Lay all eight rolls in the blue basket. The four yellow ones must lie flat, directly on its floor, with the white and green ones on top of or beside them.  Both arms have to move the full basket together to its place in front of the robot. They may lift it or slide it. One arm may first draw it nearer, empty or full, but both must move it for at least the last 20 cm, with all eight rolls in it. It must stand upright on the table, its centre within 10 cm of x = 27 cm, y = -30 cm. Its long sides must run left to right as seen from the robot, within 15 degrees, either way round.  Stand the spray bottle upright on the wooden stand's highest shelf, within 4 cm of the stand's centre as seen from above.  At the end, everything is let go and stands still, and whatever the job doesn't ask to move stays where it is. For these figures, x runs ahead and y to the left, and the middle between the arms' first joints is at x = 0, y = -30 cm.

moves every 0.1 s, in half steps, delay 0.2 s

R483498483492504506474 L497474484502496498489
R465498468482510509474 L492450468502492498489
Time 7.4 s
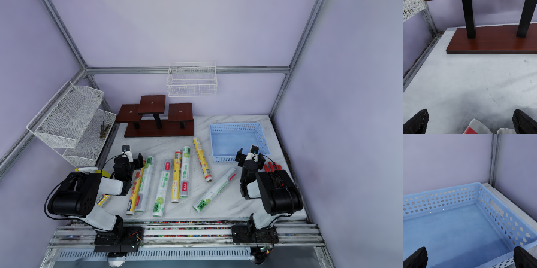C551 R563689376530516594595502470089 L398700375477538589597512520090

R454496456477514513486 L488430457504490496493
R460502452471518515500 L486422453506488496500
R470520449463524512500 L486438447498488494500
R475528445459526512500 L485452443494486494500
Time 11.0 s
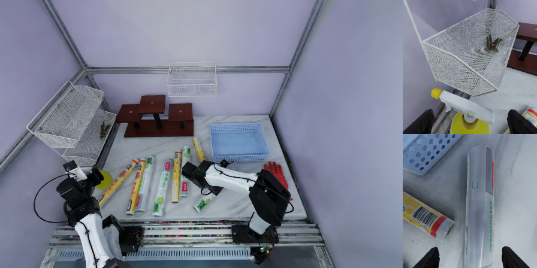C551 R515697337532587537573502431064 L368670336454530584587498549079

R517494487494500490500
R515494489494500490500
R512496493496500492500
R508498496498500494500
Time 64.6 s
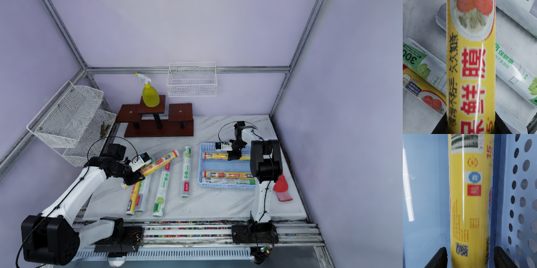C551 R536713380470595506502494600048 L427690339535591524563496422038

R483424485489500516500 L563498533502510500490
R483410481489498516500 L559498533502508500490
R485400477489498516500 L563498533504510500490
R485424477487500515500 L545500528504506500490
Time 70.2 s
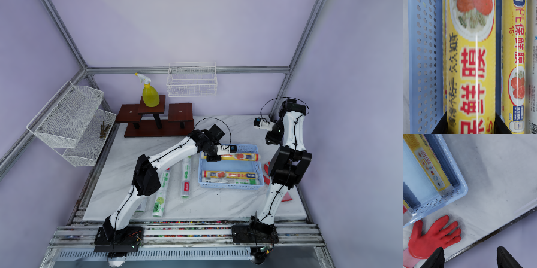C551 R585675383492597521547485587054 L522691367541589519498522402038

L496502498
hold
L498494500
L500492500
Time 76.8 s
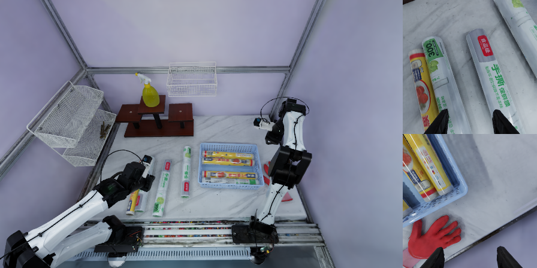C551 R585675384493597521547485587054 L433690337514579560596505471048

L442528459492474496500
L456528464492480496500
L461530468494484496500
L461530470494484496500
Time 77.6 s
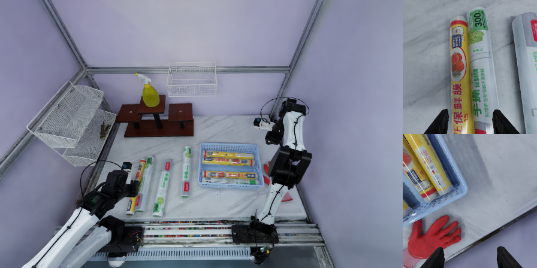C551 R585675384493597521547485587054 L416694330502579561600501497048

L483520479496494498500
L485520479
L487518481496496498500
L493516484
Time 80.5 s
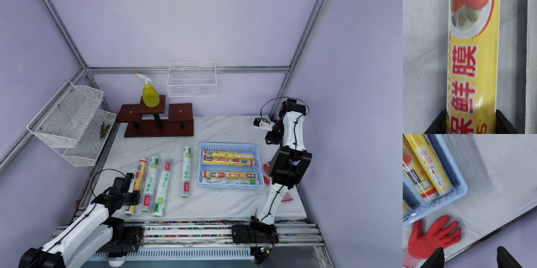C551 R585675384493597521547485587054 L411718323499591541600499504043

L500500500500500500464
L500498502502500500464
L500470502
L500444500
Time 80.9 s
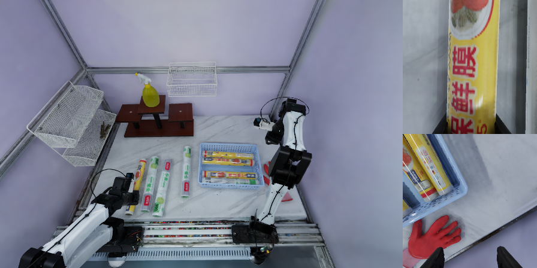C551 R585675384493597521547485587054 L411718323499591541600499504037

L500410500
L502386502
L500382498
L499390486498500500490
L499430480
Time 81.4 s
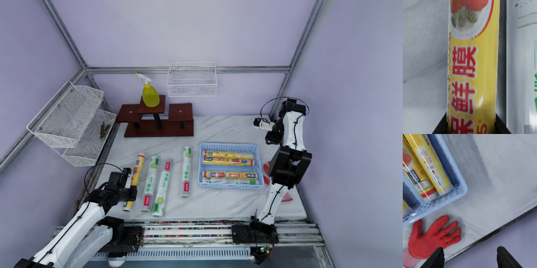C551 R585675384493597521547485587054 L411705325499590543600499504037

L499464480
L499490482494500502490
L501492488
L500488496
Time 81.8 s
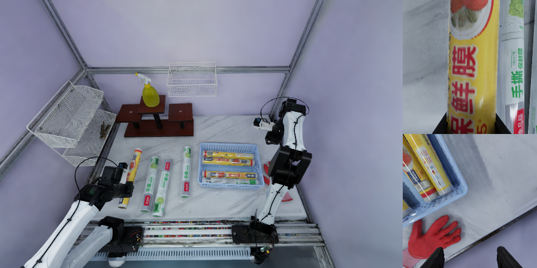C551 R585675384493597521547485587054 L411695324499591543600499504037

L500486500
L500484504
L500486506
L500492504
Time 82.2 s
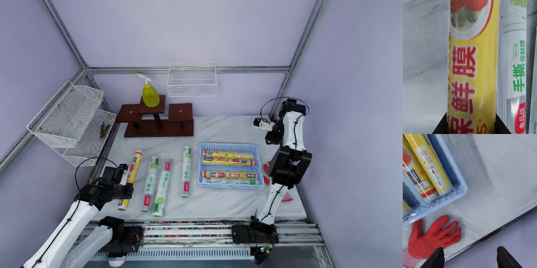C551 R585675384493597521547485587054 L411695323499592540600499503037

hold
hold
hold
hold
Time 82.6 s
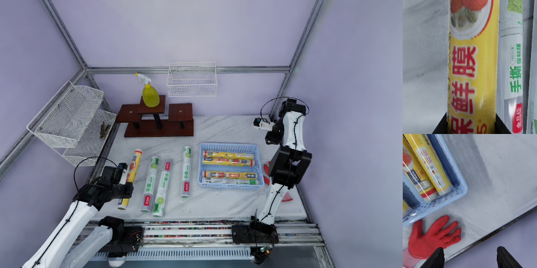C551 R585675384493597521547485587054 L412694323500591542600499503037

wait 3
L529496511500512498490
L557494521500526498490
L565490525502528498490
L569490533502528498490
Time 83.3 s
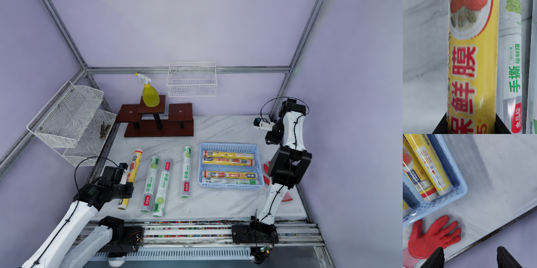C551 R585675384493597521547485587054 L414694324501591542600499500037

L572488537504528498490
L572488539504528498490
L578486542506532496490
L580486542506534496490
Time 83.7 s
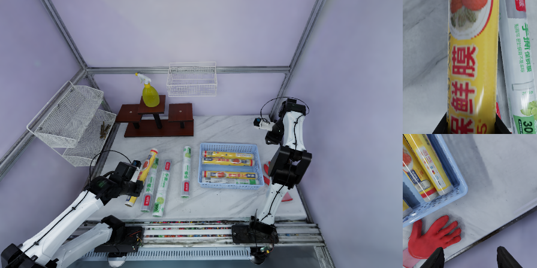C551 R585675384493597521547485587054 L425693327508592538598500481037

L578486538506534496490
L584486538506538494490
L588486538504540494490
L586488534504540494490
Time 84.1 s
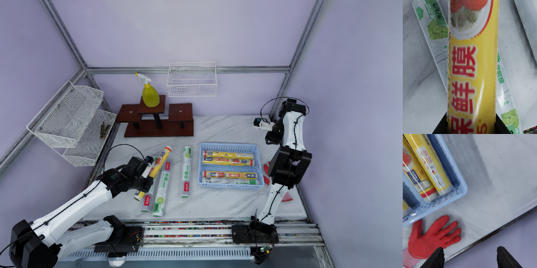C551 R585675384493597521547485587054 L436692332513592538594500467037

L590488534504542494490
L591488532504544494490
L587490532502542496490
L591490530502542496490
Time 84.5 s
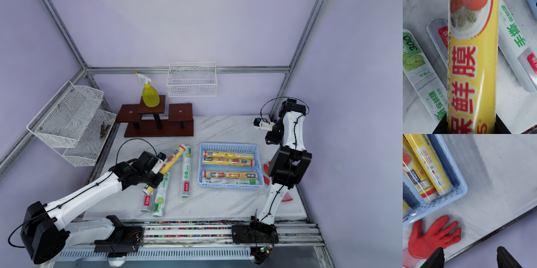C551 R585675384493597521547485587054 L448690337520591535587500450037

L593490530502544496490
L587492526500544494490
L589492526500544494490
L589494524500546496490
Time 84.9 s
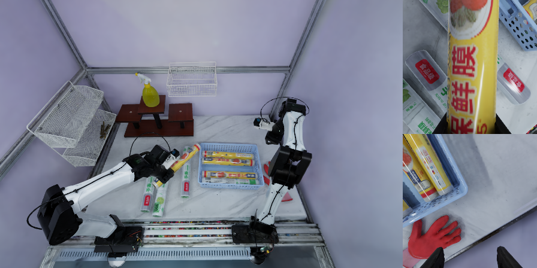C551 R585675384493597521547485587054 L461689342527591531576500435037

L587494522500544496490
L587496520498546496490
L587498518498548498490
L581500514496546498490
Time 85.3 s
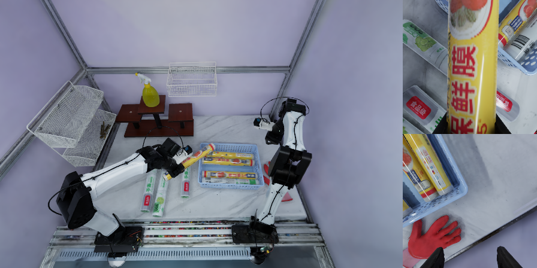C551 R585675384493597521547485587054 L474687348533591526563500422037

L582504512494548498490
L582506508494548500490
L578508508494546500490
L580512506492548500490
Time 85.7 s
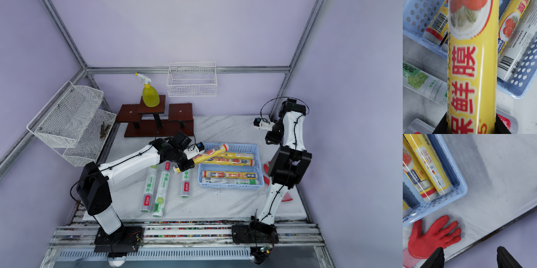C551 R585675384493597521547485587054 L487685353539590521547501411037

L580516504492550502490
L572516503492546502490
L572524501500544504490
L568528497504538506490
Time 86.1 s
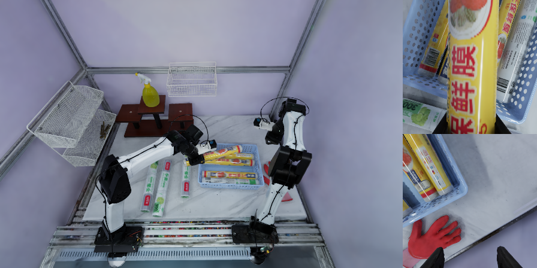C551 R585675384493597521547485587054 L501684359542590514529502404037

L566530499508534506490
L546528498506526506490
L532530501506520508490
L526530505508518508490
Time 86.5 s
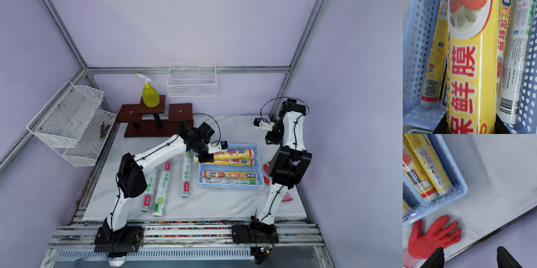C551 R585675384493597521547485587054 L513685361543589512513507401037

L528530507508516506490
L526532503506514506490
L522532501504514506490
L518528503504512506490
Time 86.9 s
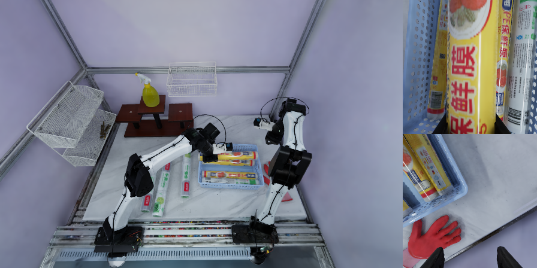C551 R585675384493597521547485587054 L517686362542589514506513401037

L516526503504512504490
L516528503502510504490
L518528501502510504490
L516526501500510504490
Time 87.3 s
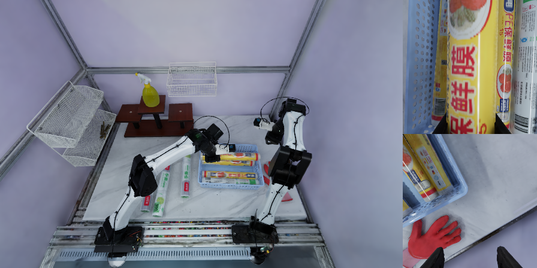C551 R585675384493597521547485587054 L520687364541589517502517402037

L510528496498508504490
L504526494496506504490
L502524494496506504490
L502526494496506504490
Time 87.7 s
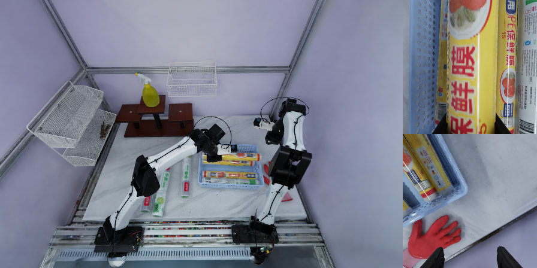C551 R585675384493597521547485587054 L522687364541589518501520402037

L502524494496506504490
L504522494496506502490
L504514494
L504504494
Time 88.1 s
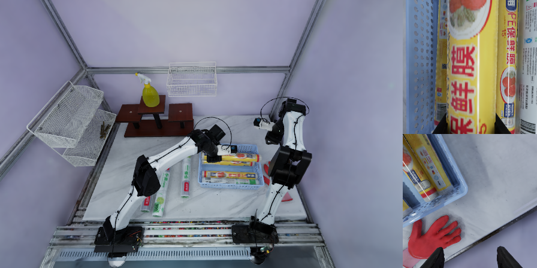C551 R585675384493597521547485587054 L522689364540590517499519402037

L504498496
L502498496
hold
hold
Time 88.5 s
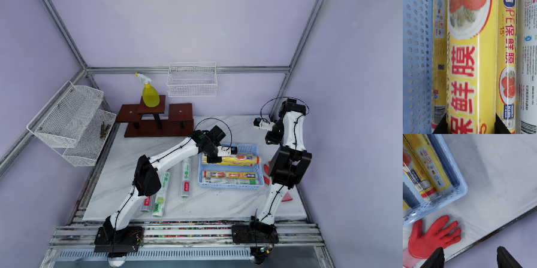C551 R585675384493597521547485587054 L522691364540590516498518402037

hold
hold
hold
L492522504490500498490
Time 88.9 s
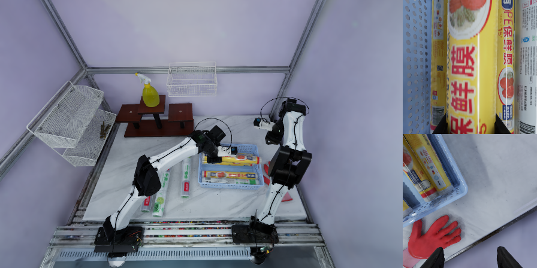C551 R585675384493597521547485587054 L522691364540590515497518402037

L484542507480500497490
L484568507478500497490
L488588509480498497490
L490586508484498501490
L500586504486500499490
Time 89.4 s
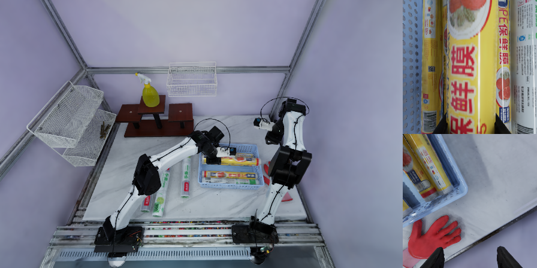C551 R585675384493597521547485587054 L521696363542590508497511401037

L506582506488500497490
L502582504488500497490
L500582504488498499490
L498558504490498500514
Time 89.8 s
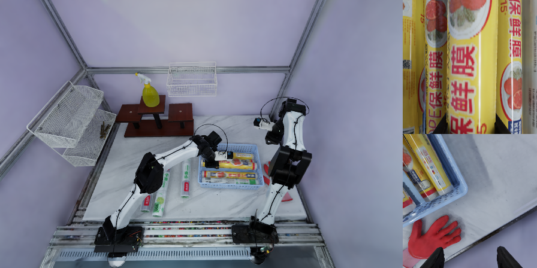C551 R585675384493597521547485587054 L521708363541591502497504400037

L498532506494498498511
L496516506496498498510
L492518498494498502500
L490518498494498504500
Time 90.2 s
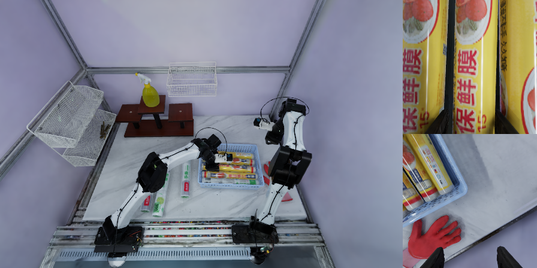C551 R585675384493597521547485587054 L521715364543590500497501400047

L488518499494498506500
L488488499498498504500
L490456498504498502500
L492436498506498502500
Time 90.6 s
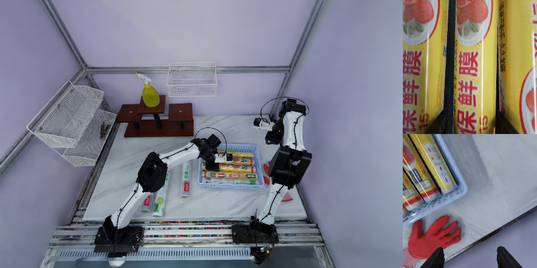C551 R585675384493597521547485587054 L522715364544590499497501400047

L492408500510498500500
L492378502514498499500
L496356504518498495500
L500368504518498493500
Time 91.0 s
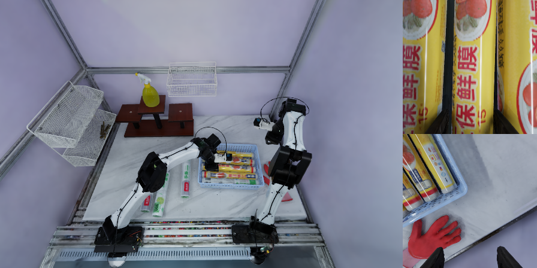C551 R585675384493597521547485587054 L520713363542591498497500400047

L486376495518492493500
L471388485516486495500
L449412474512472495516
L441426473510458490516
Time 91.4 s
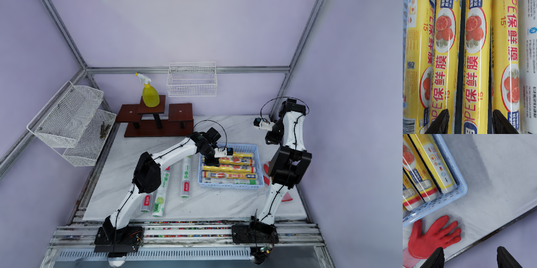C551 R585675384493597521547485587054 L520699364544590504498505400047

L435444473511448486509
L439450481513442483500
R470504495502506502509 L447454487515444483500
R443508487502514506509 L456452494515448481500
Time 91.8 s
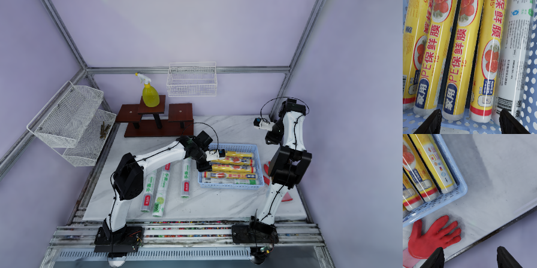C551 R585675384493597521547485587054 L507695355542590510515504401062

R427506485504518506505 L466452500515454483500
R420492488510524506500 L466456500513456483500
R424488492514530507500 L464460498513458485500
R422494492514532509500 L458462492513458487500
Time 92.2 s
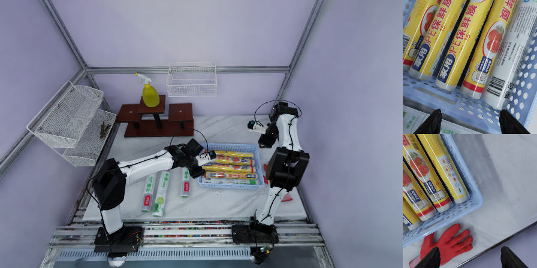C551 R575678380491598519550488586062 L498694351542589521537505407062

R446494499512528507500 L470460499513466489500
R446498501510530506500 L470460499513466489500
R440500501510532508500 L466464498513464489500
R426502493510532508500 L454470490511460488500
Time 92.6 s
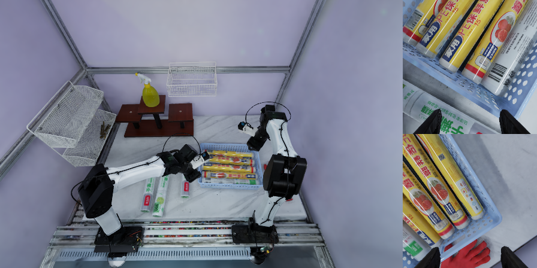C551 R562678377489597522559488580062 L492694347540587528551504414062

R440496497510526506500 L464468494511468488500
R444492499512528507500 L466466496511466488500
R442496501512532509500 L462468496511464488500
R432502495510534508500 L452472490510462490500
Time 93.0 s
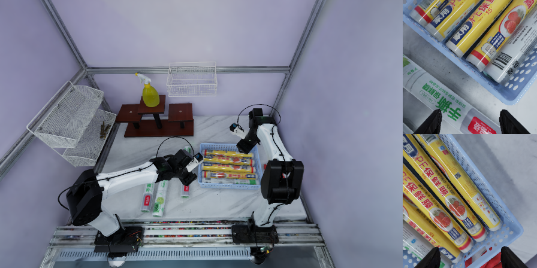C551 R550680374488596524567490574062 L486694344538586534563503422062

R442498497510528508500 L462470494510468490500
R444494501512530509500 L462470496510466490500
R442496501512532509500 L458474494510464490500
R430498499512534509500 L449478488508460490500
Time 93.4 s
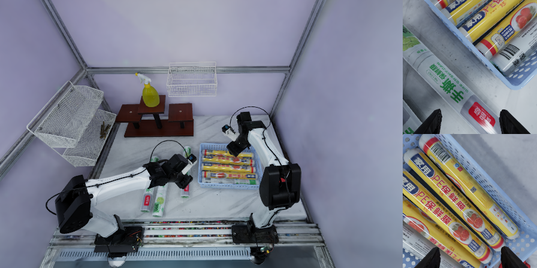C551 R539681372488595527574491566062 L480693341535585539573501432062

R442496501512528509500 L458476494510468492500
R444496501512530509500 L456476494510466492500
R442496501512534509500 L450484490508464494500
R430496499514536511500 L441488483506460494500
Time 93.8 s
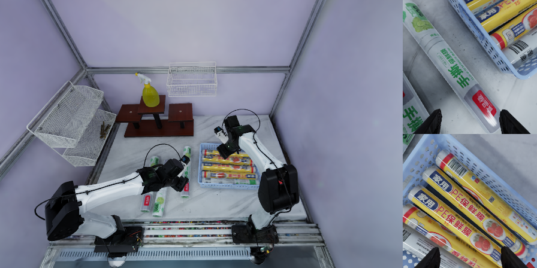C551 R527683369487595530581492558062 L475692338532584544582499442062

R442494503512528511500 L450486490508466494500
R444496505514532511500 L450488492508464494500
R440496505514534511500 L446492489508464496500
R428500501514536511500 L439494485506460496500
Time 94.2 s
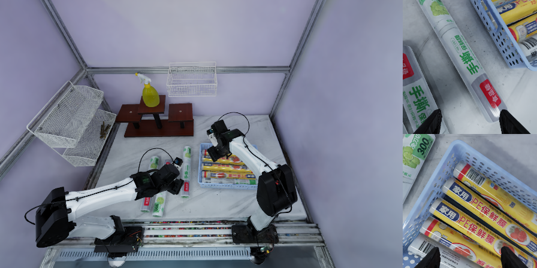C551 R516684366487594533587494550062 L469693334528583548589497454062

R440502503510528508500 L448490490506466496500
R444510507510532508500 L446494489508464496500
R440518509508534508500 L441500485508462496500
R426518509510536510500 L433506481506460498500
